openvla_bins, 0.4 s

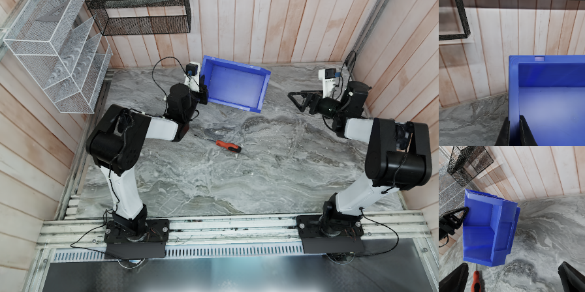R 271 -177 871, -72 -47 51, 65 -21 73, 91. L -65 -242 900, 30 -80 51, 95 26 -15, 11. Camera 842, -2 -51 -86

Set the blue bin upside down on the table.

120 124 130 125 103 115 237 128 128 128 128 128 127 0
